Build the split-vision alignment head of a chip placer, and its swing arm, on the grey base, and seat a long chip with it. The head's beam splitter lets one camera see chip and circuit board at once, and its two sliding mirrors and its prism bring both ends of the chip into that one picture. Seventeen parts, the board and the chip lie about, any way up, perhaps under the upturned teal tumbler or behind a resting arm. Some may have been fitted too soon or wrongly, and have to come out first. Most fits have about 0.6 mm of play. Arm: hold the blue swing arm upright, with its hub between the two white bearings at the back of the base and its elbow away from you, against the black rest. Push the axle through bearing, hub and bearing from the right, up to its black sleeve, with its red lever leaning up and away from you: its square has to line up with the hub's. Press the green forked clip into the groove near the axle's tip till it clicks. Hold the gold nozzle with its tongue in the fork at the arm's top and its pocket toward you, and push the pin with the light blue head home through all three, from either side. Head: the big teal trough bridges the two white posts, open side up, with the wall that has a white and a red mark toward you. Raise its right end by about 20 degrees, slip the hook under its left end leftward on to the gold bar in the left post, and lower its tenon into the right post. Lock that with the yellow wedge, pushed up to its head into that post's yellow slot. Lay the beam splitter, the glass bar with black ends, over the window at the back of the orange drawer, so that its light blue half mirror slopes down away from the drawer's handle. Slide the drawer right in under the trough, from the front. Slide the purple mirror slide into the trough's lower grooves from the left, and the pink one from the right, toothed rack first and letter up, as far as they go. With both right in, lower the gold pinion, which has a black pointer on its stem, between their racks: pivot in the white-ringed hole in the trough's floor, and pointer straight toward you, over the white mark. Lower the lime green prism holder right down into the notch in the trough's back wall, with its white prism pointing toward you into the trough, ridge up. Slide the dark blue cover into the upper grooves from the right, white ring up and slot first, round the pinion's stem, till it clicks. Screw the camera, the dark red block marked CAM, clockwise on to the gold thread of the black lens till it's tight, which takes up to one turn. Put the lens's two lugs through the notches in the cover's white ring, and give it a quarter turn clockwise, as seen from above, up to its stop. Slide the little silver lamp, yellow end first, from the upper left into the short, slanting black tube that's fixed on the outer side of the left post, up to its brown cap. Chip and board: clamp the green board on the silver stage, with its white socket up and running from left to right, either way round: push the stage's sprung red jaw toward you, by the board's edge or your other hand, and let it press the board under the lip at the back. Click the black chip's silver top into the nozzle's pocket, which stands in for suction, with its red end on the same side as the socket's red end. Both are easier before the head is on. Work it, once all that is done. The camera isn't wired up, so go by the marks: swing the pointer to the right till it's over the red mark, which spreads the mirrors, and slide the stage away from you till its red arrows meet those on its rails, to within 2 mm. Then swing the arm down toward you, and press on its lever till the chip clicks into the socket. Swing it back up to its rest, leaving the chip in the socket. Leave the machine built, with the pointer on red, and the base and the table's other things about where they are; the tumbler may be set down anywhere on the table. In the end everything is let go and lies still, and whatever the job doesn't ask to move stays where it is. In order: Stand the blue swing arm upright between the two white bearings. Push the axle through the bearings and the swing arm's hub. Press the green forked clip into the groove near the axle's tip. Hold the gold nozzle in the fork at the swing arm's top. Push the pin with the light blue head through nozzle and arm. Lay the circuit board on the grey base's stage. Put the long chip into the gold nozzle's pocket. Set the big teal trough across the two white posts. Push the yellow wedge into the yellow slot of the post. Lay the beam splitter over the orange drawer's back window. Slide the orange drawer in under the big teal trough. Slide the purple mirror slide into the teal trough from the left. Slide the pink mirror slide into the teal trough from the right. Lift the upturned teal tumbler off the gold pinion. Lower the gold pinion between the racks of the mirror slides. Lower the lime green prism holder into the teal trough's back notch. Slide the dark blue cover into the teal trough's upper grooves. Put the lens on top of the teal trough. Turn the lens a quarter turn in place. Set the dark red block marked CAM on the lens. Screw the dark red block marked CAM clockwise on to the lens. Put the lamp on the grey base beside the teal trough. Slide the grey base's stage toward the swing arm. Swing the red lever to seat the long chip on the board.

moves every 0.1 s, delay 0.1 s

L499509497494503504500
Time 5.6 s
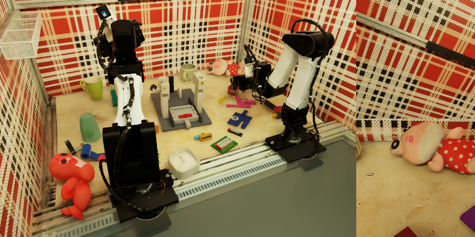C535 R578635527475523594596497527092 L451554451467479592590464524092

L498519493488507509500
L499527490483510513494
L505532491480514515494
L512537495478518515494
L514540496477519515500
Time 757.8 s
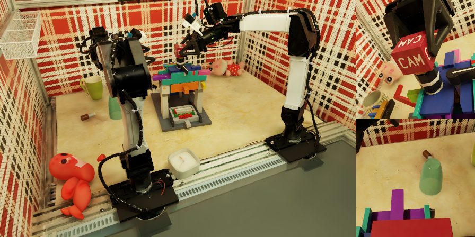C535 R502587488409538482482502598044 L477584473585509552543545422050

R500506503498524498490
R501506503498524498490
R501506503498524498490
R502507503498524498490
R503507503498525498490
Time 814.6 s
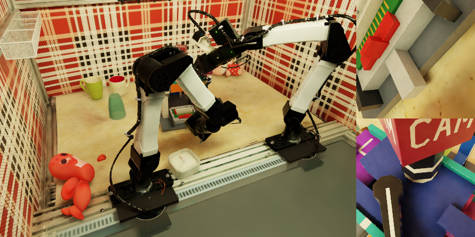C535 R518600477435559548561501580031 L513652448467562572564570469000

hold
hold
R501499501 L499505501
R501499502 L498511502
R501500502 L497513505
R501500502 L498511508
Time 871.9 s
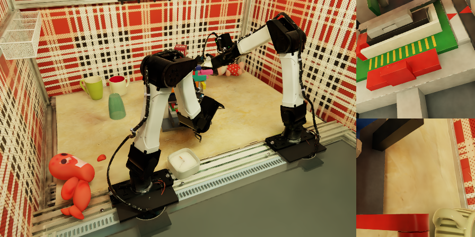C535 R524631536424555534483432572017 L509655470473544586592539509023

R493506521525500507490
R495508523524501507490
R496508521522501507490
R498506516517501506490
R499506513515501505490
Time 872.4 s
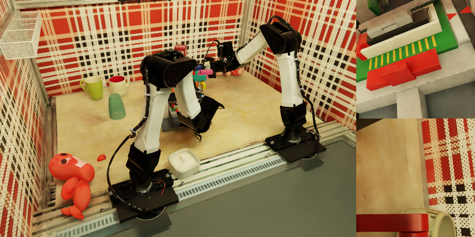C535 R523633542421538548488413549017 L509655470473544586592539509023

R499506511514501505490
R499506511513501505490
R500506510512501505490
R500505509512501504490
R500505508511501504490
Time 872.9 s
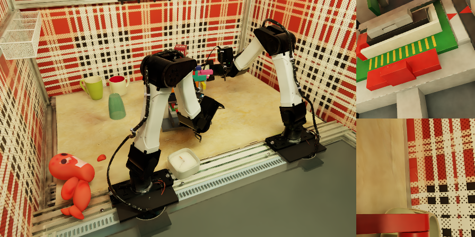C535 R522634545420528552491407536017 L509655470473544586592539509023

R501505507510501504490
R501504506507501503490
R502503504505501503490
R502502503503502502490
R502502503503502502490
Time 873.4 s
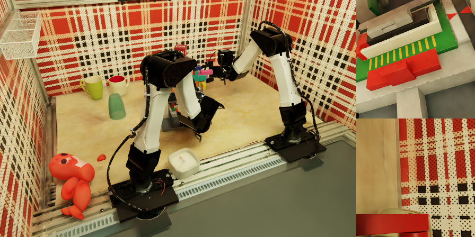C535 R522635546419524553492405530017 L509655470473544586592539509023

R502503503503502502490
R502502503502501502490
R502502502
R501502501
R501501501
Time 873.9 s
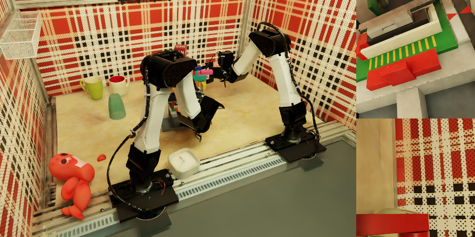C535 R521635546419521554493404527017 L509655470473544586592539509023

R501501501
hold
hold
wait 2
R501501501499501500528 L500500500500499500514
R501501501499501500528 L500500500500499500507
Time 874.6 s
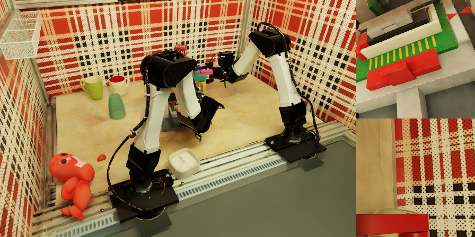C535 R521635547418520554495404527024 L508654470471543586591539511027

R501502500500500499520 L502501499
R502508499499500496500 L505506496497503499500
R501509499499499496500 L505507496496503499500
R501509498499499496500 L505507496496503499500
R501509498499499496500 L504507496497503499500
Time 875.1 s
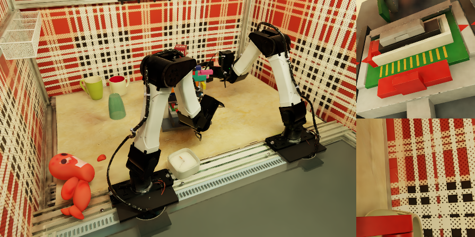C535 R521634547418517555497404527044 L508653471469541586591539514030

R503507496499499497500 L505505494497503500500
R506504495 L505504492498503500500
R511501492 L505503488
R515498488 L505501486
R520491487 L504499483
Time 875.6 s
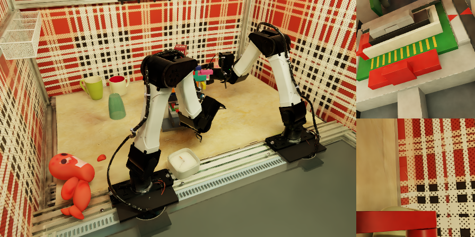C535 R523638545419522555493405529044 L509654469472543586591539510030

R520482488 L502497482
R515482490503499502500 L499497484
R512483490503499502500 L498495485
R510484490503498502500 L497494487
R510485490503498502500 L497494487
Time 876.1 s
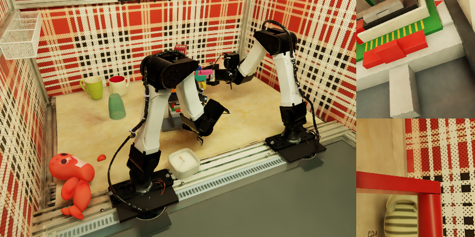C535 R529637542420524555493405531044 L512655464474545585592539508030

R510484492504498503500 L497493489
R507485494504498503500 L495494491
R507485494504498503500 L495494491
R507484493504498502500 L496493491
R508484492504498502500 L497492490
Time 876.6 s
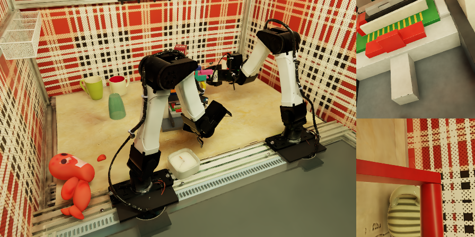C535 R532637540420524555492405531044 L512654461474545585592539508030

R507484493504498503500 L497492491
R505486495503498503500 L495493494
R503488496503499502500 L494494496
R502487497503499502500 L494494497
R501487497503499502500 L495494498
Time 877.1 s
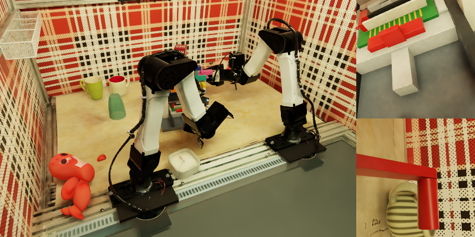C535 R534635539420524555493405530044 L513654459473545585592539508030

R501488497503499502500 L495494498
R501490498502499502500 L496495498
R501494498 L498497499
R501497499
hold
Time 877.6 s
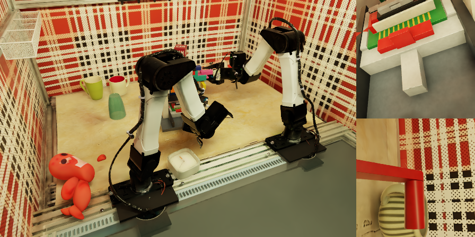C535 R534633538419521555494404528044 L512652458472544586591539510030

hold
hold
hold
hold
hold
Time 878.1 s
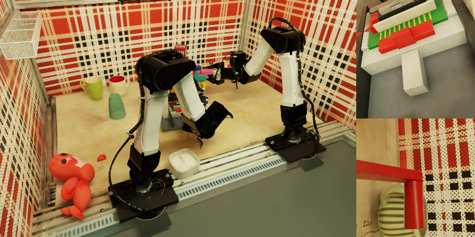C535 R534632538419521555494404528044 L511652458472543586591539510030

hold
hold
hold
hold
hold
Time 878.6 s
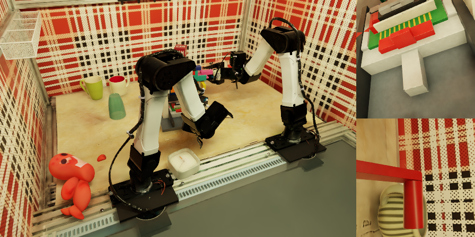C535 R534632538419521555494404528044 L511652458472543586591539510030

hold
hold
hold
hold
hold
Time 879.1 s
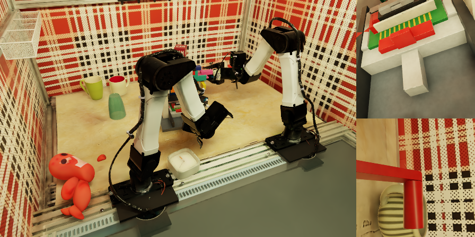C535 R534632538419521555494404528044 L511652458472543586591539510030

done
